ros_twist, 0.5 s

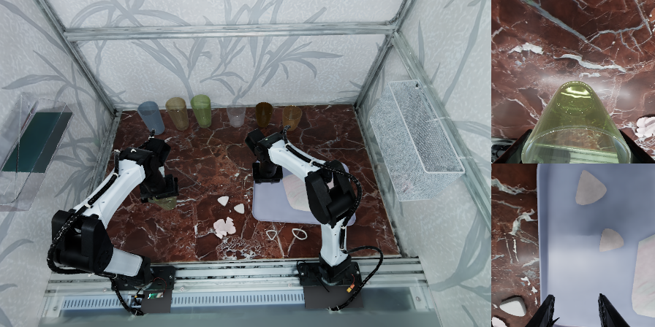R 322 -112 66, 2 1 -100, 2 -100 -1, 41. L 241 241 122, -1 0 -100, 21 -98 0, 72. Camera -132 -36 963, 51 0 -86, -2 -100 -1

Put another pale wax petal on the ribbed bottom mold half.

right_twist: {linear: {x: 0.058, y: -0.058, z: -0.024}, angular: {x: 0.00, y: 0.01, z: -0.07}}
right_gripper: {position: 0.042}
left_twist: {linear: {x: 0.000, y: 0.000, z: 0.000}, angular: {x: 0.00, y: 0.00, z: 0.00}}
left_gripper: {position: 0.052}
